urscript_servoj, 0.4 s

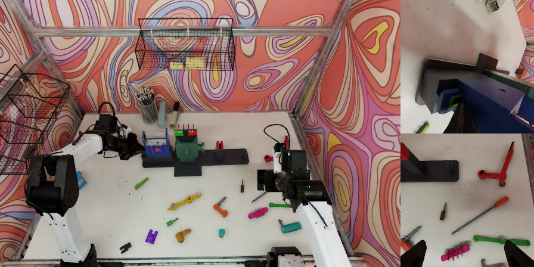R joints 0 53 51 -50 1 -1, 255 -308 183, 61 -1 -79, -1 -100 1, 92. L joints -3 112 79 -31 37 -35, 445 183 92, 33 -62 -71, 26 -66 70, 0. Camera -129 -56 880, 64 0 -77, -1 -100 0
servoj([0.0060, 0.9202, 0.8821, -0.8809, 0.0159, -0.0099]) # right
rq_move(0) # right
servoj([-0.0506, 1.9475, 1.3847, -0.5406, 0.6511, -0.6071]) # left
rq_move(255) # left

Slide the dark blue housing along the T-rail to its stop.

servoj([-0.0256, 1.9152, 1.3636, -0.5762, 0.6236, -0.4820]) # left
rq_move(214) # left
